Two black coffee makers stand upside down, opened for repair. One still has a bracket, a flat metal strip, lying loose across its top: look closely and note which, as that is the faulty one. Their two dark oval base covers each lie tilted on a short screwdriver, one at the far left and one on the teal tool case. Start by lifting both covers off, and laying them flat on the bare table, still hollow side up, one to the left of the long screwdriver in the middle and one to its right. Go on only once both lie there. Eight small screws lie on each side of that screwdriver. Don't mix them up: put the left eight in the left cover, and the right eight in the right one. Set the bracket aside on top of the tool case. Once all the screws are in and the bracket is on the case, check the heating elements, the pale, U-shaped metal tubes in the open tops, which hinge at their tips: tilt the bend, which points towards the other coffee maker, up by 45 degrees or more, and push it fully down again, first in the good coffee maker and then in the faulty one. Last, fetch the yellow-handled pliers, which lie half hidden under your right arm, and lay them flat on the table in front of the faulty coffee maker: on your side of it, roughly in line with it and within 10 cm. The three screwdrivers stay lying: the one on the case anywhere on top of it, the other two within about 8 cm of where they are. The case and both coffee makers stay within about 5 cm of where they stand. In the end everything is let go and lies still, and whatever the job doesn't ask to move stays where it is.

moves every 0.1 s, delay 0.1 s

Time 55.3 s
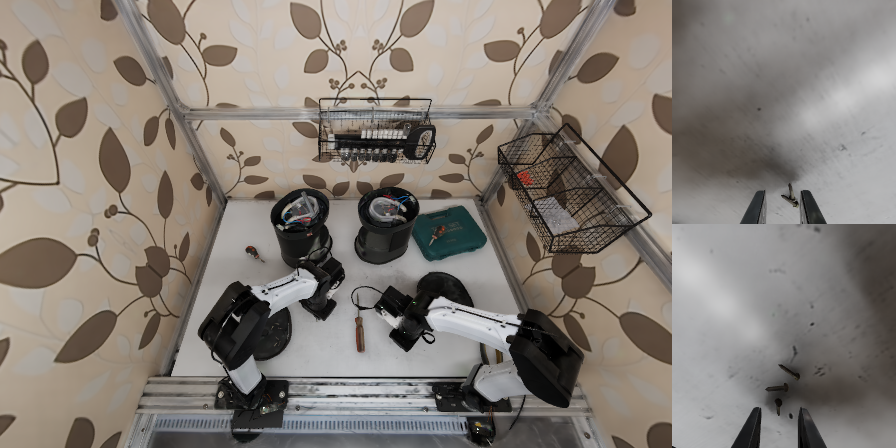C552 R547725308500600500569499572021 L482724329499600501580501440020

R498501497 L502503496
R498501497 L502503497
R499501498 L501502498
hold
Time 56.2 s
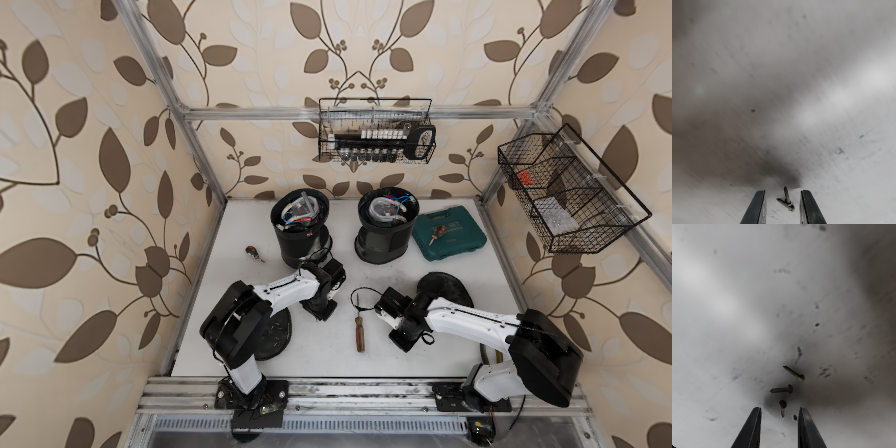C552 R547725308500600500570500571021 L483725328499600500581501441020

R502508501500496500500 L499508497500506500500
R501507502500497500500 L500507500500505499500
R500504503 L502504502501503499500
R499502503 L502503502
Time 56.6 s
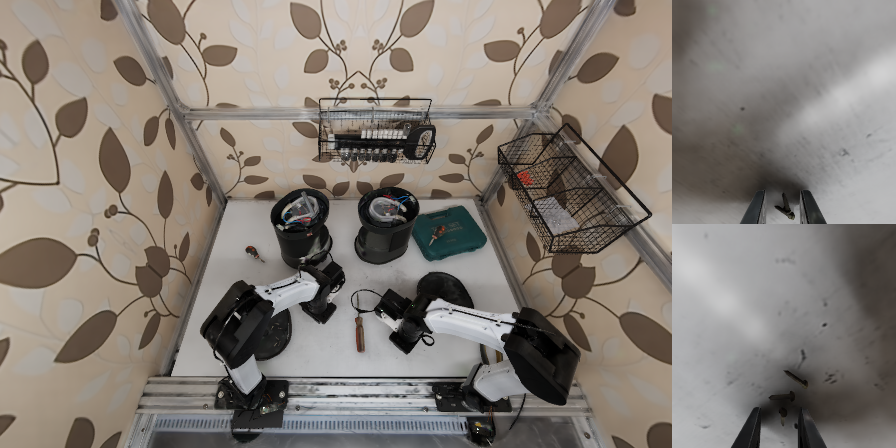C552 R547727307501600499569500572021 L482727327499600499579500439020

R500502502501498500495 L501502502501502499495
R500501502501498500495 L501501501501502500495
R501501502501499500492 L500501501500502500492
R501501502501499500493 L500501501500502500493
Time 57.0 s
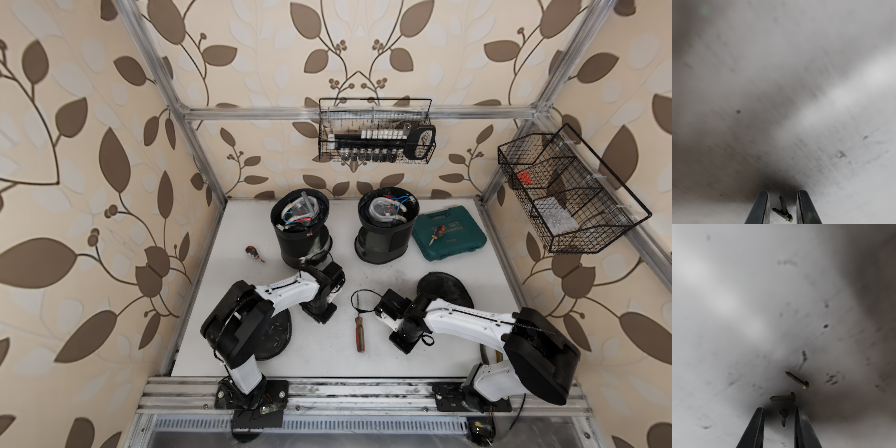C552 R547727307500600499569500573014 L483727327500600499579500439014

R502501502500499500494 L500501501501502500494
R502501501500499499495 L499501501501502500495
R502501500500499499495 L499501501500501501495
R502501499500500499495
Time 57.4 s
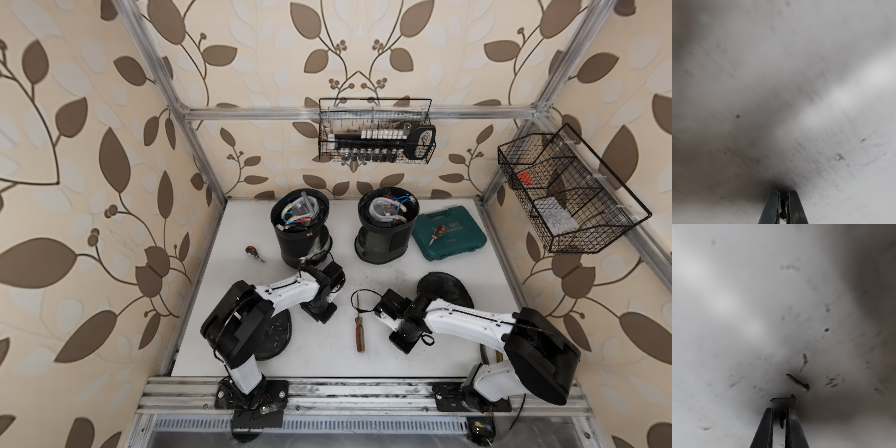C552 R547727307500600500568500574003 L483727327500600500578500438003

R502501499
hold
R502501499
R502501499500500499506 L499501500500500500506
R502501499
R502501499
R502501500
R503487500500501499500 L500489500
R503472500500502499500 L499477500500499500500
R524465514500510500500 L481467500500492500500
R544460528501519501500 L463459501501484500500
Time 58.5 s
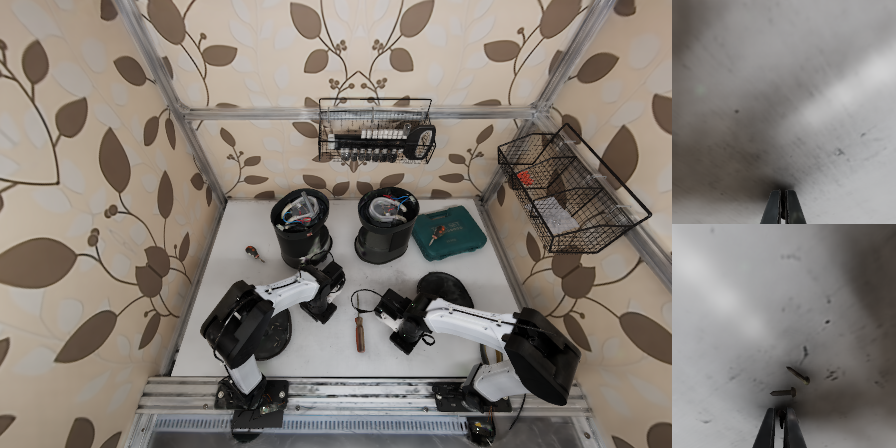C552 R548725307501600498569500573003 L482726327498600498578500438003

R566469538501525501500 L442464501502478499500
R573480537500524500500 L430474499502476499500
R573488537500521500500 L425489494500477500500
R571491540501519500500 L427496493499479500500
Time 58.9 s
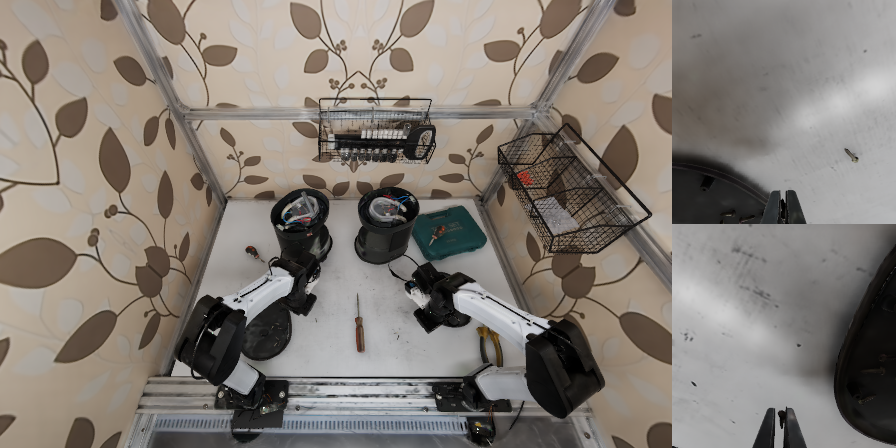C552 R572719321500600498590501544003 L461719328499600499592500461003

R551503533502514500500 L450506496501484500500
R531516523502510500500 L472513499503488499500
R511517513502503500500 L492514502504495499500
R503515509 L498511507505498499500
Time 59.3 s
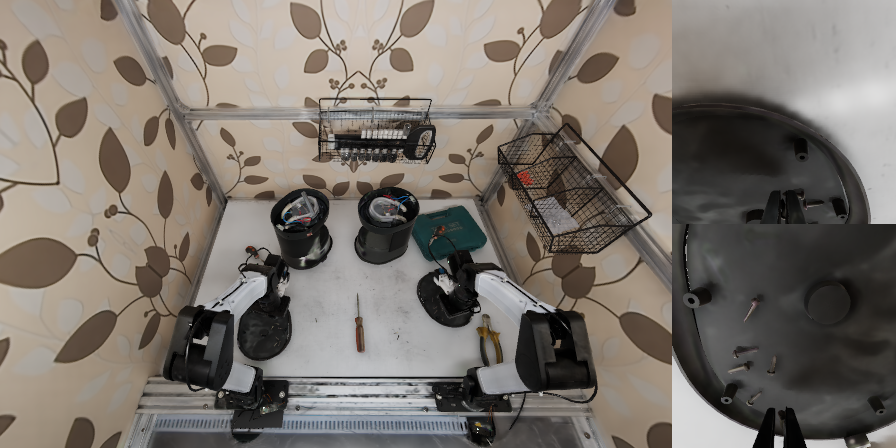C552 R587724328501600497596500529003 L447724325499600495597500476003

R500506508503500500514 L500504510505498499514
R500500507504500500513 L500500508505498499514
R500497506503500500508 L500496506504498499509
R501497504 L499495504503499499500
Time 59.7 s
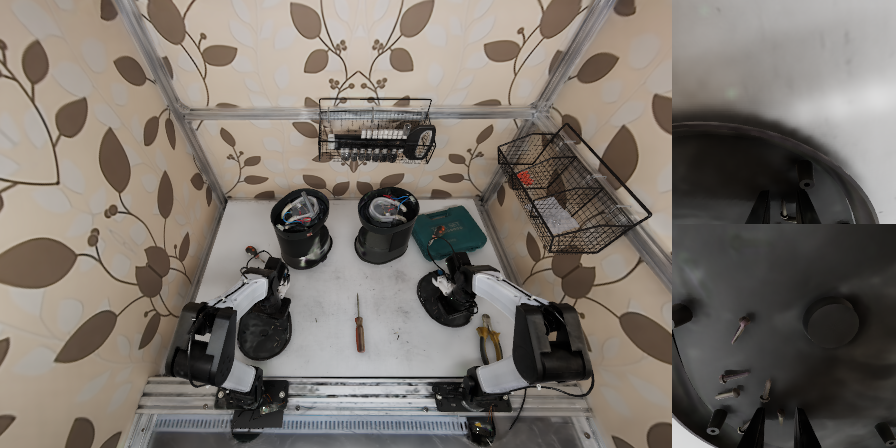C552 R586726329501600498595500530016 L448726326499600497597500476016

R501496503 L499494504503499499500
R500496502 L499494504503498499500
R498482501501505500500 L501484503503495499500
R496469500501509500500 L503473503503493499500
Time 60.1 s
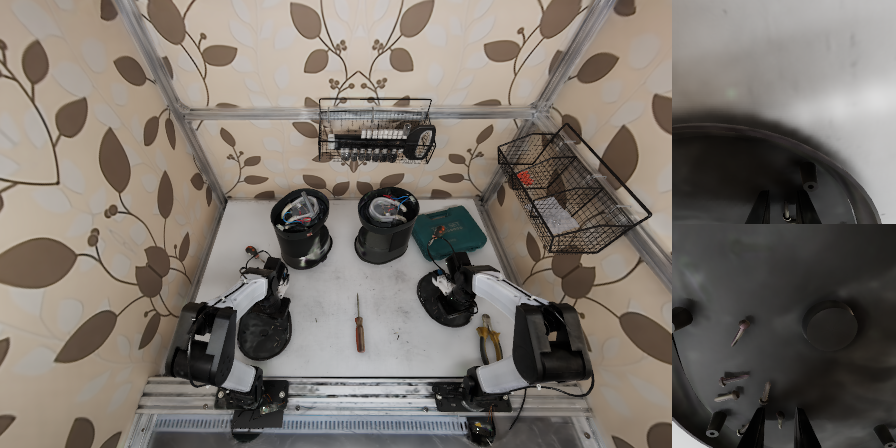C552 R586726329501600498595500530016 L447726327499600498597500477016

R471465489502516500500 L521467500502487499500
R447467478502522500500 L540466498501482500500
R428481463500526500500 L557478492499478500505
R426491457497532500500 L562488488498474500505
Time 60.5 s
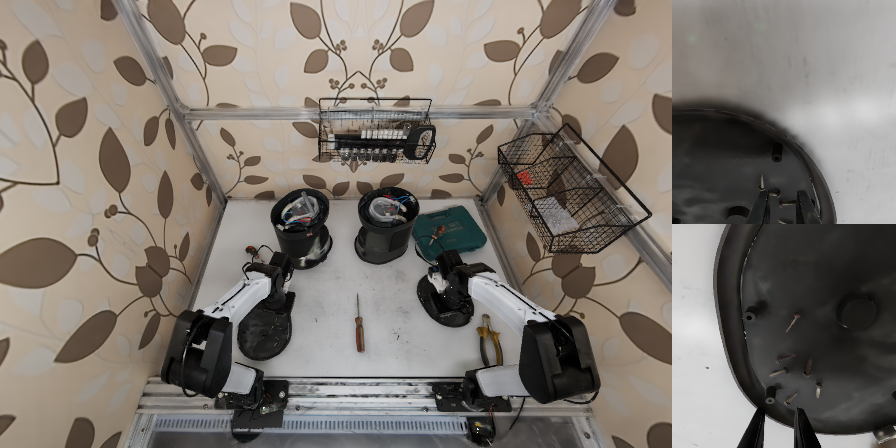C552 R572717325500600502598499521016 L458717328500600502599500486018

R428499457497538500506 L561498488498470500505
R428501458498540500506 L562505490497468501500
R446513471498537500500 L545513494498471500500
R463521485500532501500 L529520499500476500500
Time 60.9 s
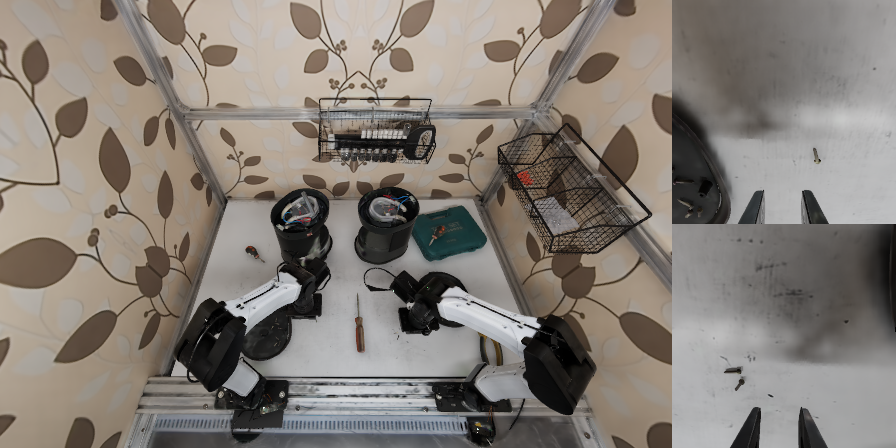C552 R548719310501600498600499499021 L478719323499600499600501506022

R481520499501525502500 L512520501501482499500
R490518502502516502500 L506519501501489500500
R494510501502509501500 L503512500500494500500
R495505500501505501500 L503507501500497500500
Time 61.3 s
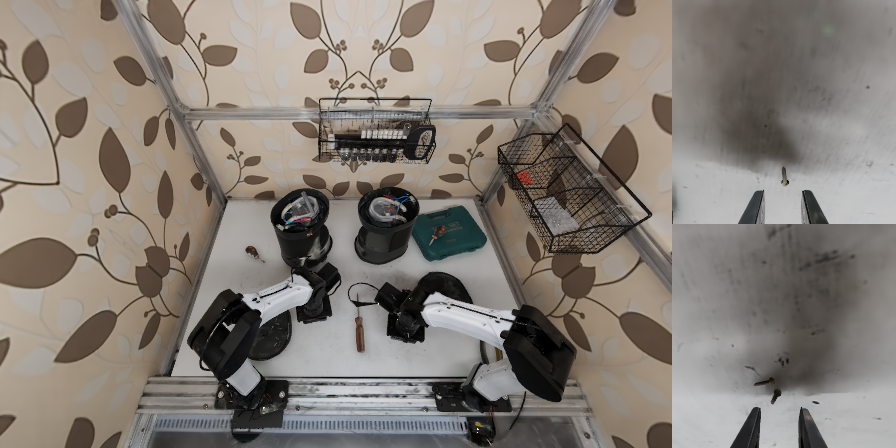C552 R545725310500600499598500480021 L480724324500600499598500520022

R496502500501503500500 L502503500
R498502500 L501503498
R499502499 L500503497
L500503497
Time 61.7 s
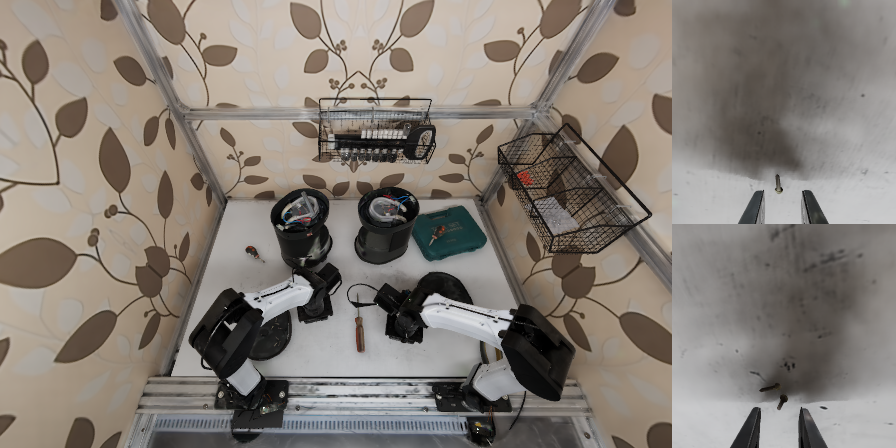C552 R544725310499600499598500478021 L481724324501600500598499522022

L500503497
L500502498
hold
hold
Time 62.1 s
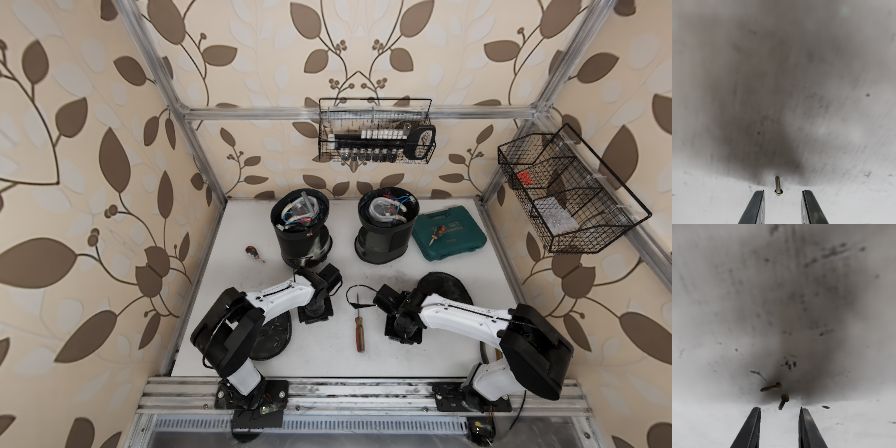C552 R544725310500600499597500477021 L481725324500600499598500522022

hold
hold
R501503500500497500500 L498503498500497501500
R502506499500494500500 L496507496500494501500
R502508499500494500500 L496508496500495501500
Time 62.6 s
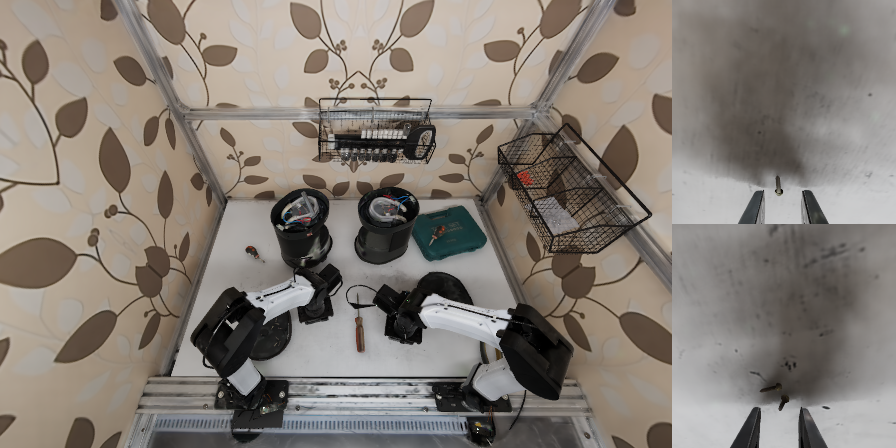C552 R544726310500600499598500478021 L480726322499600498597501524022

R502508499500495500500 L498507499501497500500
R501506500500496500500 L501504503
R500504501500497501500 L502503504
R500502500500498500495 L502502504502499499495
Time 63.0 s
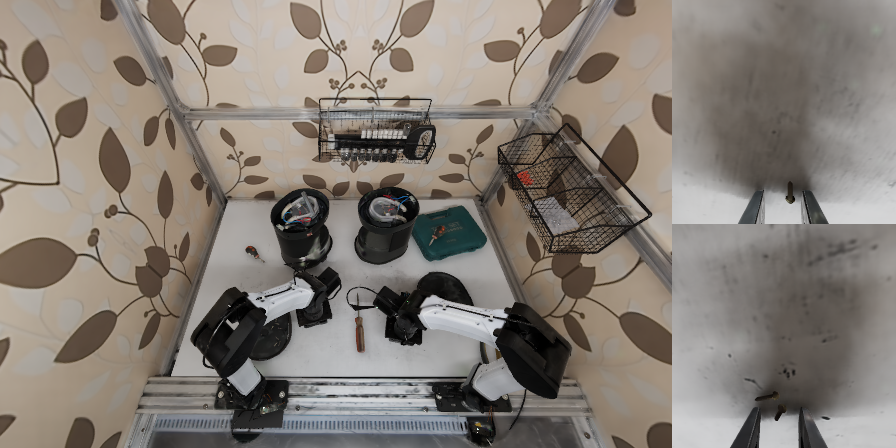C552 R544727310500600499598500480021 L479727322499600498597501526022

R501501500500498500495 L502501504502499499495
R501501500500498500492 L501501504501500500492
R501501500500498500492 L500501503501500500492
R501501500500498500493 L499501502501500500493
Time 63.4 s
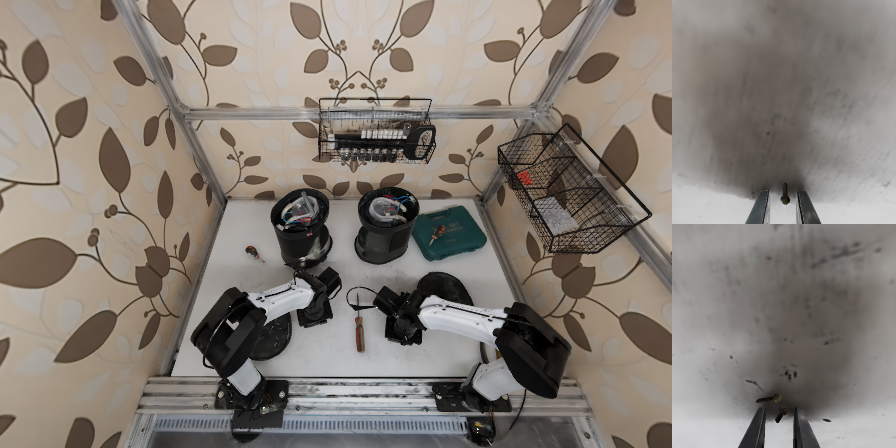C552 R544727310500600500598500481011 L480727322501600499596500526012

R501501500500499500495 L498501501501500501495
R501501499500500500495 L498501501500500501495
R501501499500500500495 L498501501500500501495
hold
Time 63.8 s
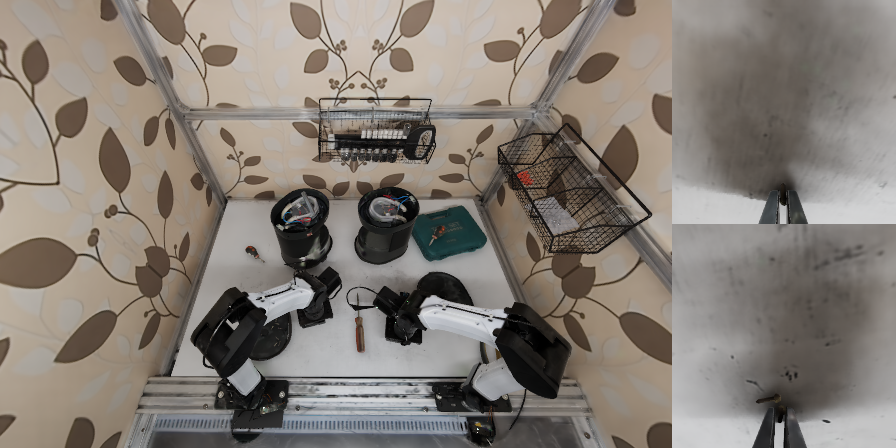C552 R544727310500600500598500482003 L480727322500600499596500526004

hold
hold
R501501499499500500506 L499501500500500501506
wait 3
R501486499499501500500 L499489500
R501471500 L499477500
R518464520500508500500 L481467493500503501500
R532459542501514502500 L466460487501505499500
R548469560502519502500 L447466477501507498500
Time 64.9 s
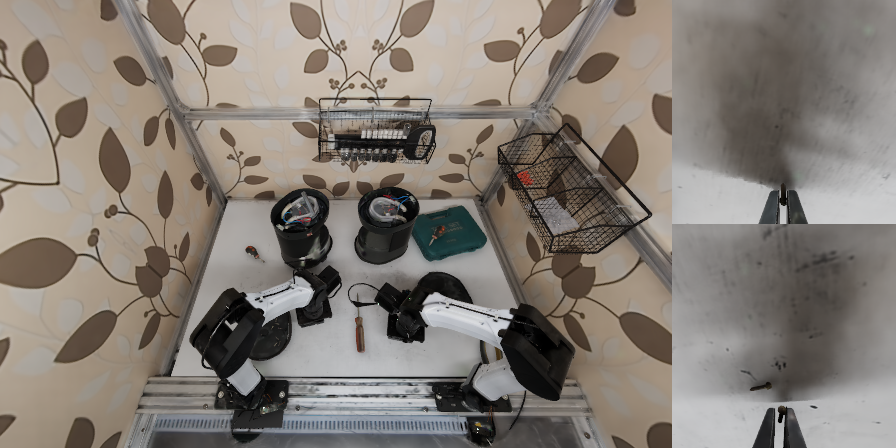C552 R549722315500600499597500475003 L477722322499600499597501526004

R555479562500518501500 L434478469500509499500
R554487562500515500500 L431492464498511500500
R553493565499514500500 L433498465498513500500
R537505549500511500500 L454507476500513499500
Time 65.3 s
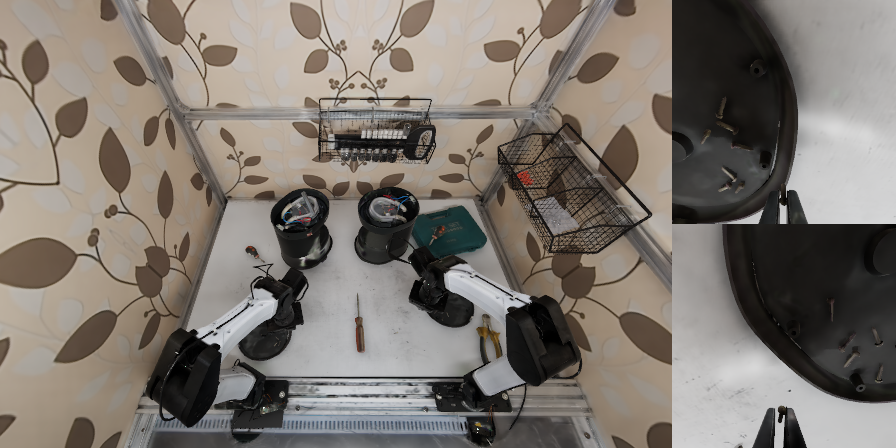C552 R569719336500600499587499451003 L454719313499600499597501524004

R523515534501508500500 L474516485501514499500
R507516516502503501500 L492518494501513499500
R500513512 L500514502503509497500
R499506509503500501514 L503505509505505497514
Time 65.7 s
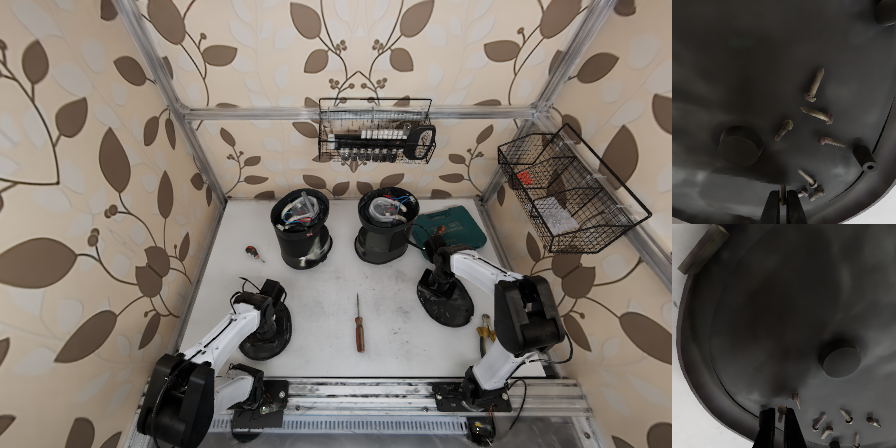C552 R575725343500600497583498445003 L446725307497600495599503515004

R498500508503500501513 L504500509505503497513
R498498508502500501508 L504497508504502497508
R499497506 L503496505503501497500
R499497505 L503496504503501498500
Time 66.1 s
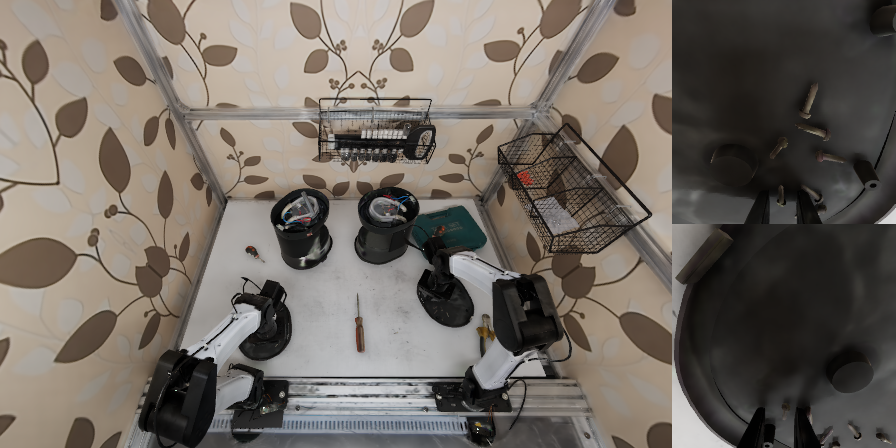C552 R575726343500600499584499445016 L447726308498600497599503513017

R499496505 L503496504503500498500
R497483503501504501500 L503494504503500498500
R496470502501507500500 L503493503503500498500
R479467483501512500500 L503490502
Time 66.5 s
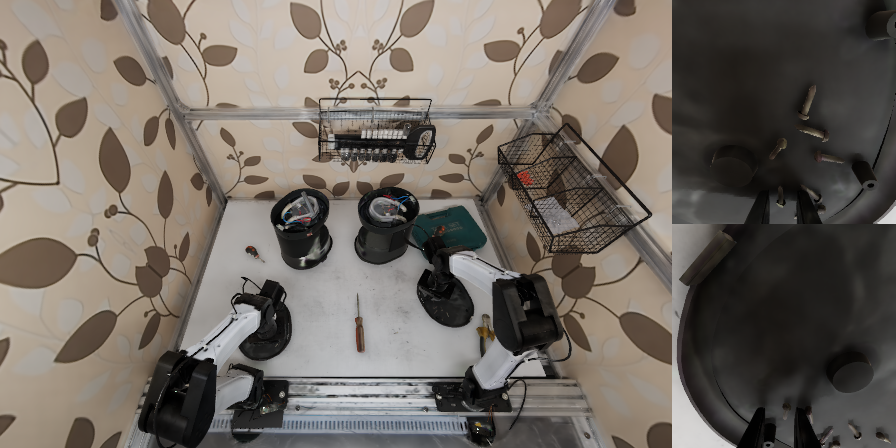C552 R574724344500600498583499444016 L447726309498600499599502513017

R463467464501517500500 L502487502
R448476446501520500500 L502485501
R445487437499524500500 L502483502
R448498436498528500506 L502483500
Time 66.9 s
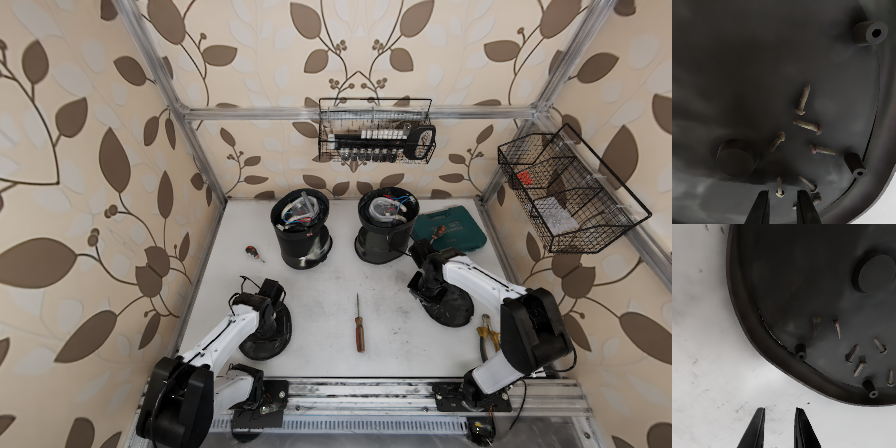C552 R559717332499600501577501436016 L447723309499600500599501513017

R450501439498531500506 L502483499
R464510456500528500500 L502485499
R477518472501525501500 L502487499
R490519489501520501500 L502490499
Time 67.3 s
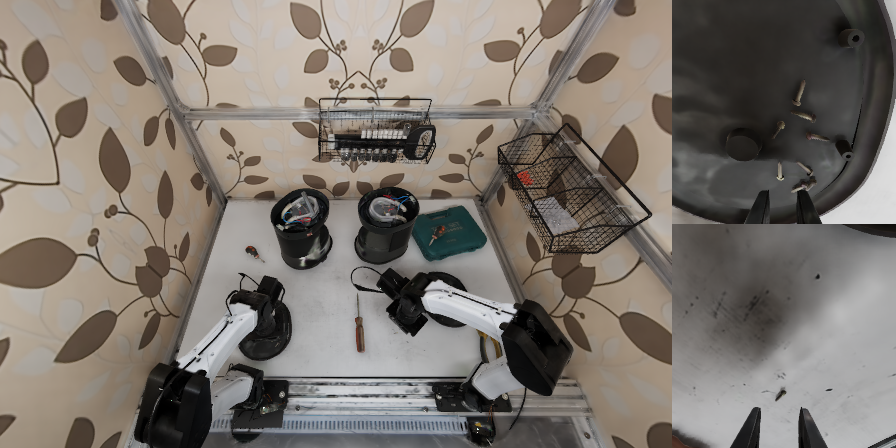C552 R545721315501600498564498424021 L447720309499600500599501513017

R495517498502514501500 L502492499
R495510501502508501500 L502494499
R497505500501505501500 L502494500
R499501499501503501500 L503494501
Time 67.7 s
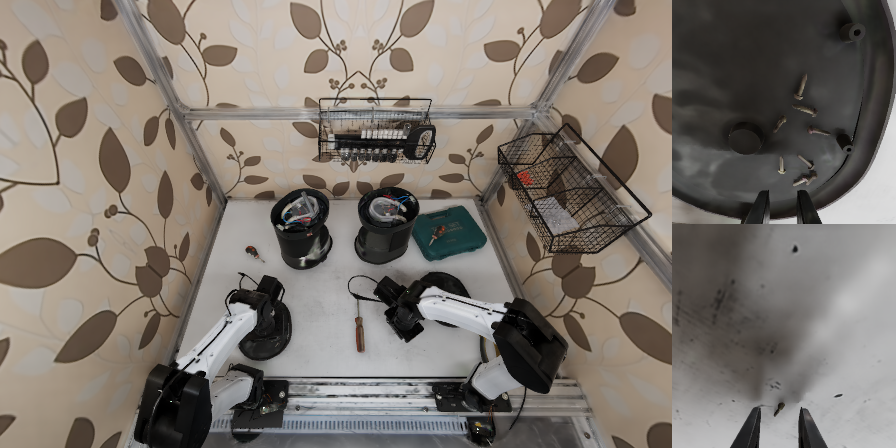C552 R544725315500600499556500417021 L447719309498600499599502513017

L503495501
R501500497 L502497501
R501500497
R500499498
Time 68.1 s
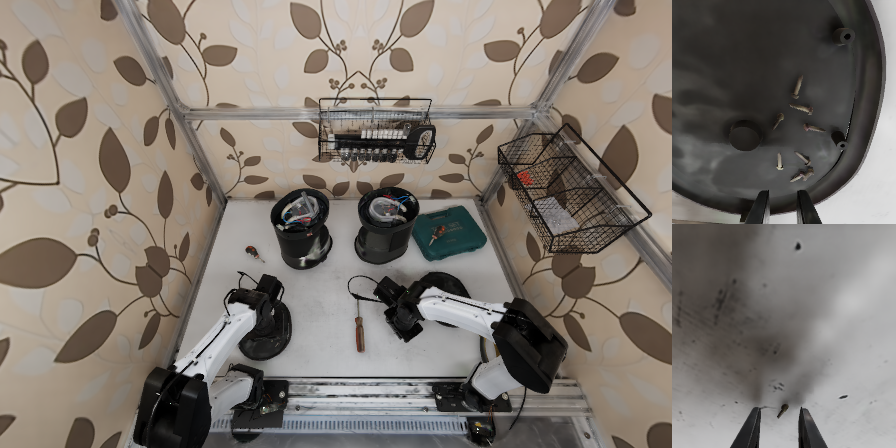C552 R544725315499600500554500416021 L447718309499600500599501513017

R500499498
hold
hold
hold
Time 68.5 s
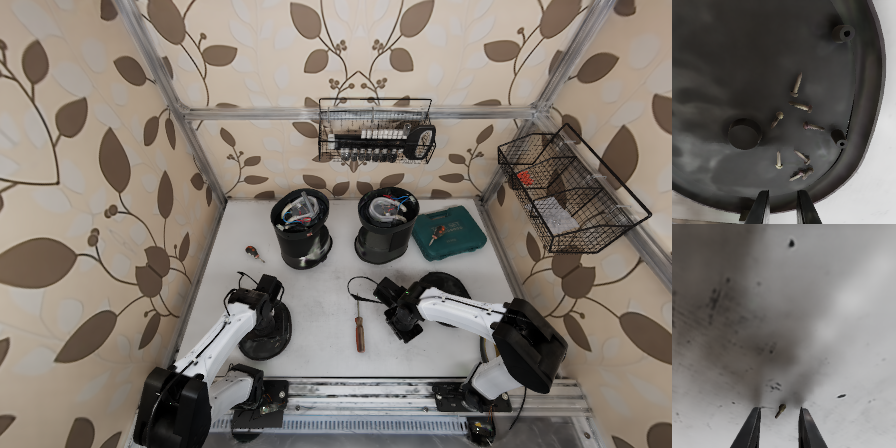C552 R544725315499600500554500416021 L447718309499600499599501513017

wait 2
R500502499500505500500
R500506498500510500500
R500507498500509500500
R499507500500506500500
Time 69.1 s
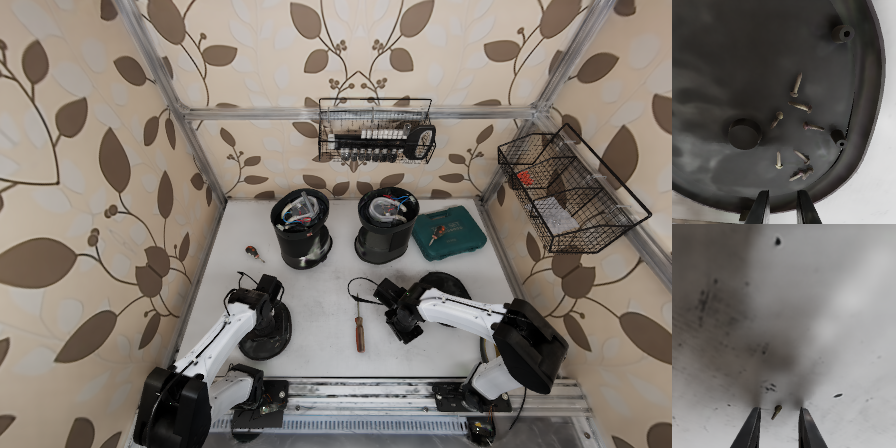C552 R545726314500600499549499413021 L447718309499600499599501513017

R498506502501503500500
R498506502
R499505502500501500495
R500503502500501500495
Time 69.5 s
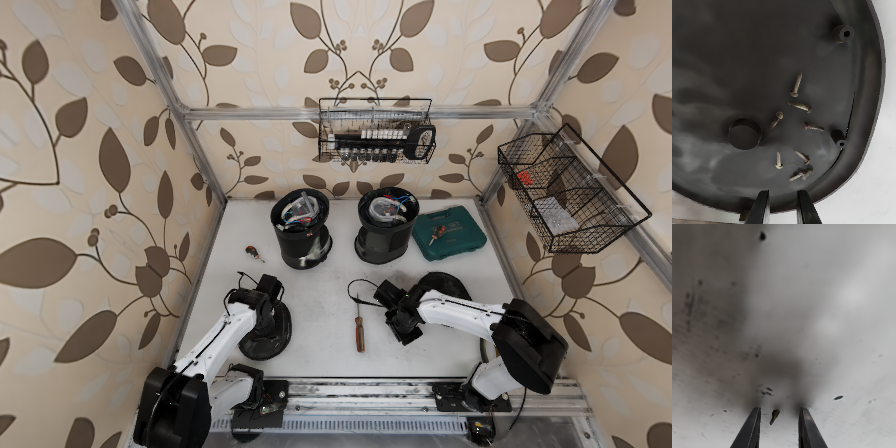C552 R544727314499600500547500412020 L447718309499600499599501513017

R500503502500500499492
R500503502500500499492
R500503502500500499493
R500503502500500499495
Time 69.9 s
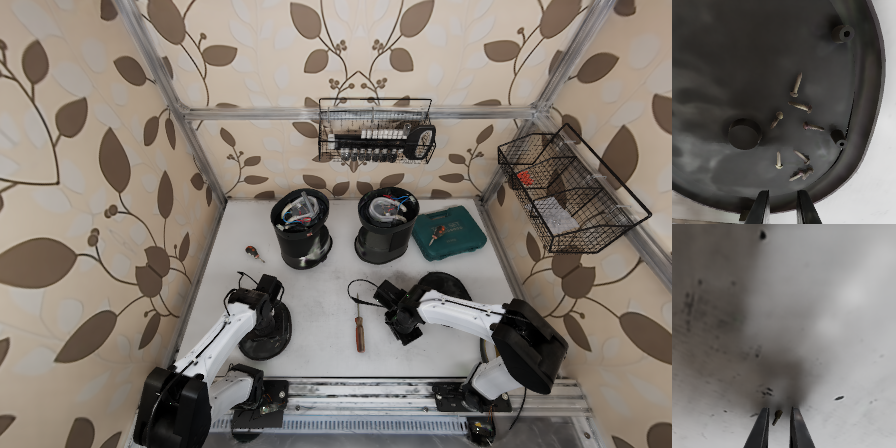C552 R544727314499600500547501412008 L447718309499600499599501513017

R500503502500500499495
R500503501499500499495
R500502501
R500502502
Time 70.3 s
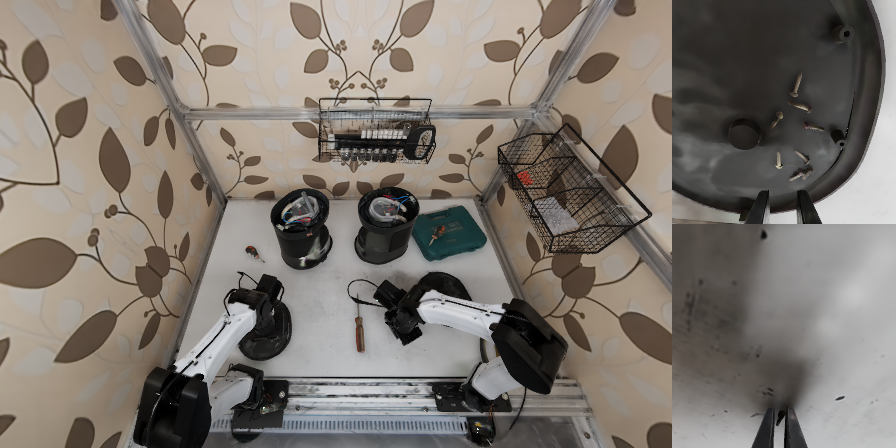C552 R544727314499600500547500412004 L447718309499600499599501513017

R500502501500500500506
R500502501
R500502501
R500502501
R500502501
R501502500
R502487500
R502473499500498500500
R526466507500490500500
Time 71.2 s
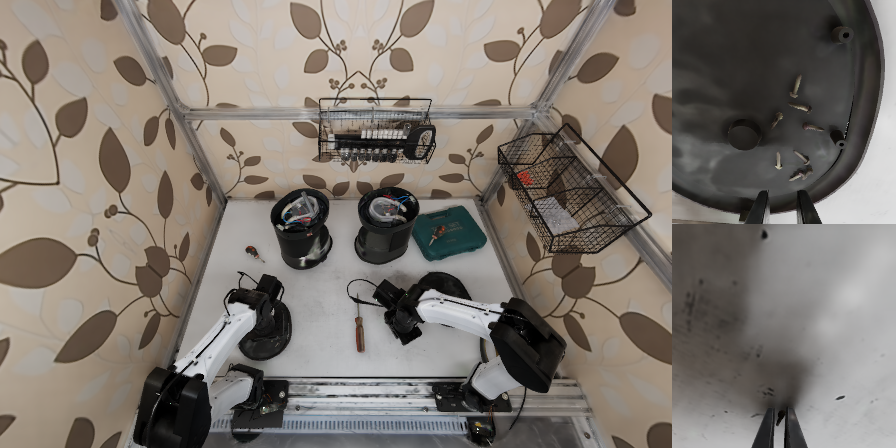C552 R544726314500600499547499412004 L447718309500600500599501513017

R552461514501481501500
R578469517500474500500
R588481513499467499500
R590493507497461497500
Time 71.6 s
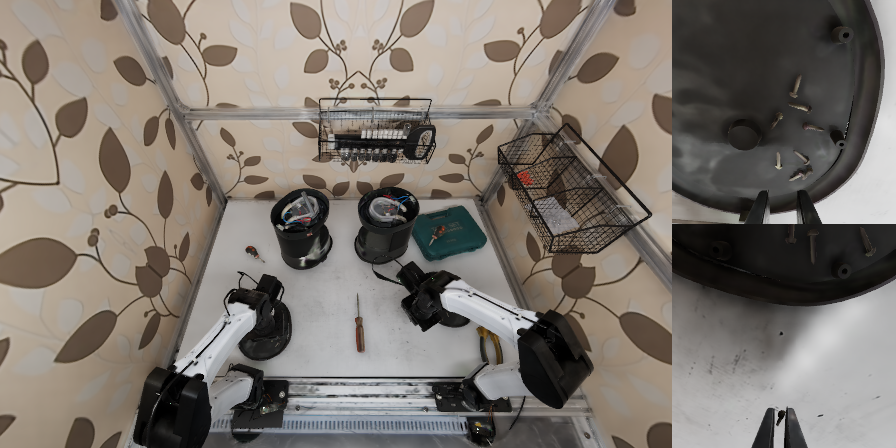C552 R564718323498600503555503417004 L447718309500600500599501513017

R587497508497458498500
R561507506499460499500
R537517503500463500500
R512521500500471500500
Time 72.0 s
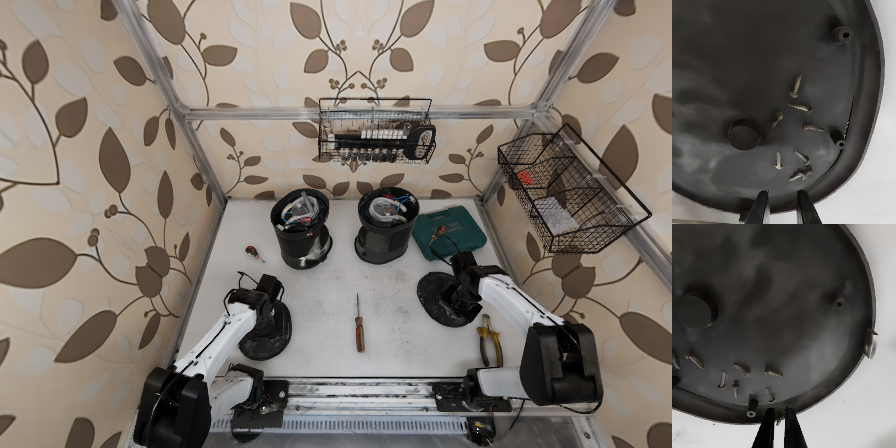C552 R588721326500600499576499435004 L447718309500600500599501513017

R504517502502481501500
R501506505504489501514
R500500506504494501512
R500497504503497501507
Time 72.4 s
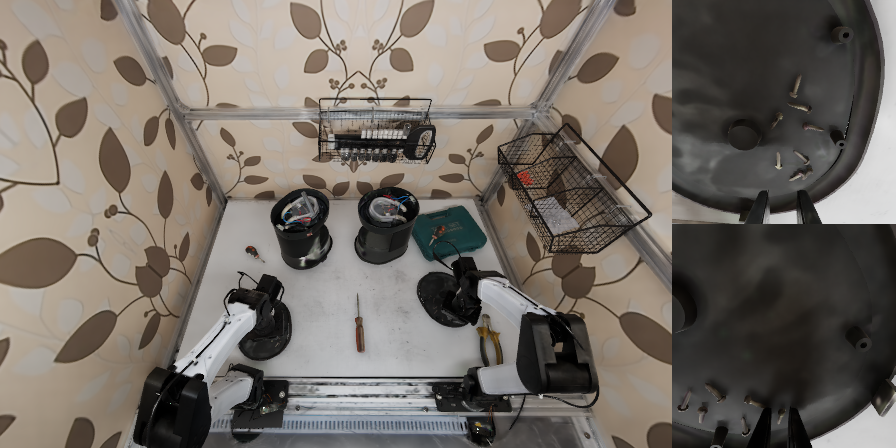C552 R589726325500600498585499447016 L447718309500600500599501513017

R500497502502498501500
R500496501
R499497501
R499489501504495502500 L500492500501500500500
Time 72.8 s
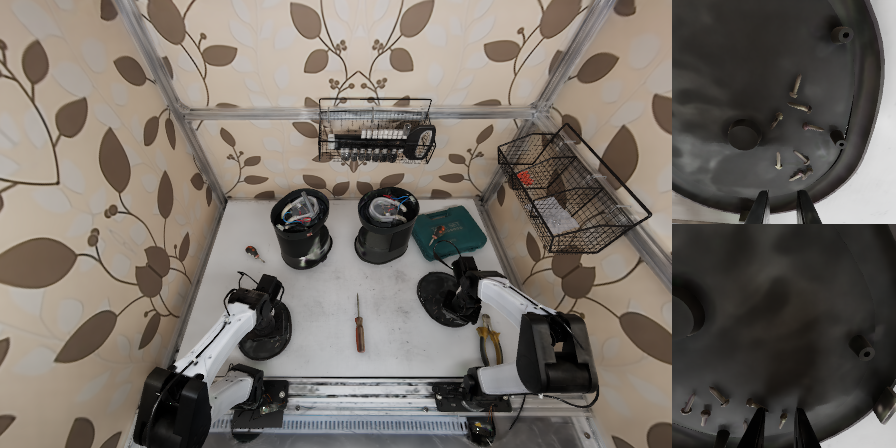C552 R589726326500600498586499448016 L447718309500600500599501513017

R498482501506491503500 L501484501502499500500
R492470504509483505500 L504472506505498501500
R485461504511477507500 L507464508506497503500
R473454509513469509504 L511458515507496504500
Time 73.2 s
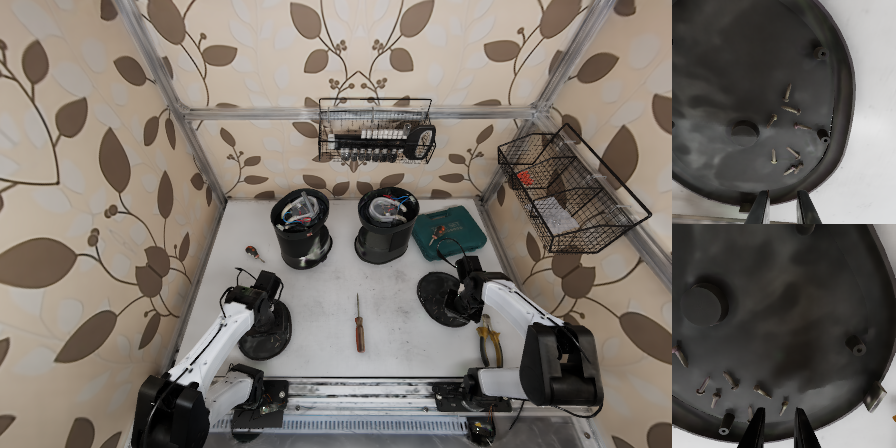C552 R589720326498600506591504459016 L449710313501600507599498513017

R464449515516464511500 L513456522508493506500
R455449518517460512505 L514457528509491507500
R451452517517459513500 L515461531509490508500
R448453517517459513500 L514463534509489508505
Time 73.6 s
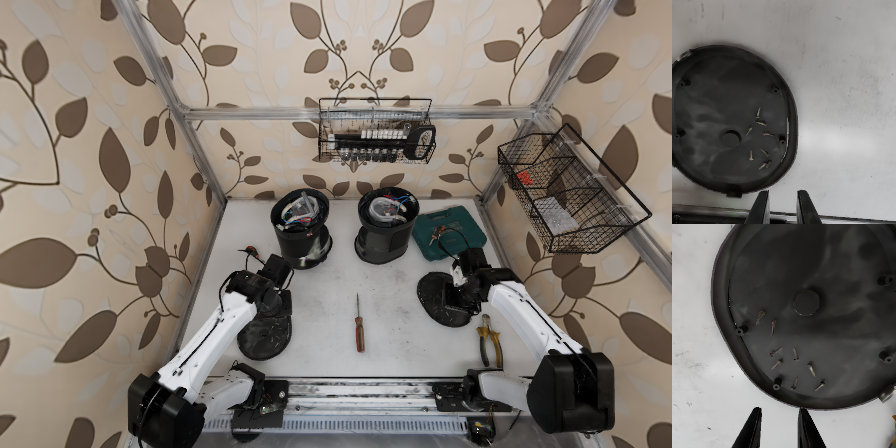C552 R578706332484597518598517495021 L457694323500598520599497515017

R447453517518458514500 L514464536510489508505
R446451518519458514500 L514464539511489509505
R446452518519458514500 L515465540512490509500
R445454518518458514506 L514466542512490509500
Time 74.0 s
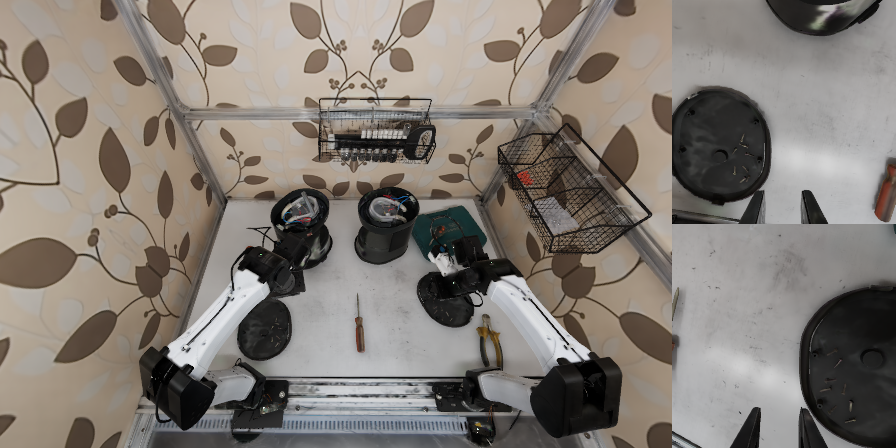C552 R564693338465590525590524537021 L465680336495595531598499521023

R444455517518457514506 L514467543512490509500
R444454516518457515506 L513468545512490509500
R444452514519457515500 L514469546512491509500
R444451513519456515500 L514470547512491509500
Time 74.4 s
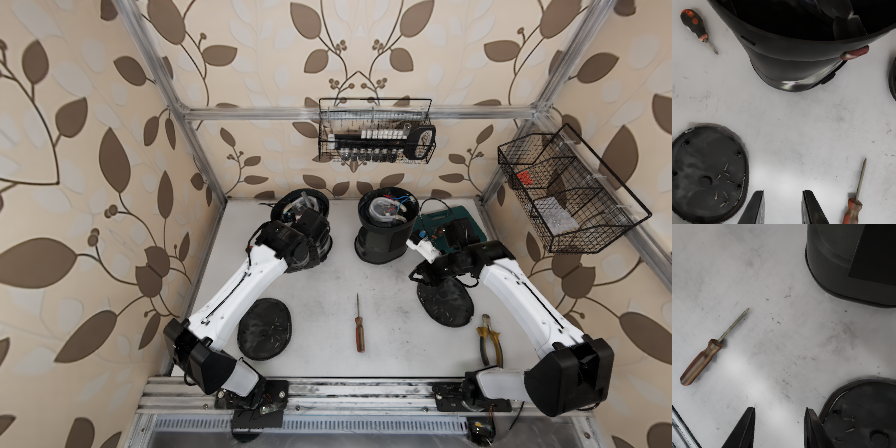C552 R549682345447582521565523573029 L473668351489590543596498527023

R444451511519456515500 L514471547512491509500
R445453509518457515500 L514475548512492509505
R447455506517458515500 L513479548512492510505
R454459502515462514505 L509489544510492510500
